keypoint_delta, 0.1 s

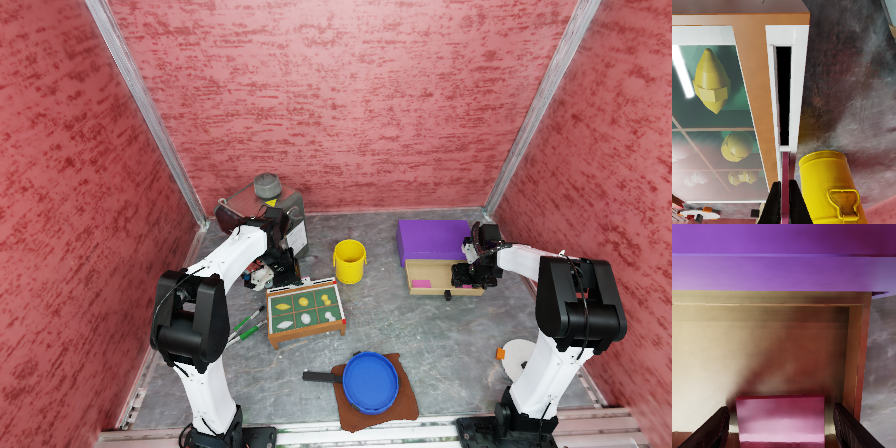R 392 772 502, 0 96 29, 100 -1 1, 65. L -121 688 454, 31 95 7, -20 -1 98, 3. Camera 803, -1 71 70, 100 2 0

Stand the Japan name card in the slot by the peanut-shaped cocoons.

R500501499500500498500500497 L503504501494502493492502502
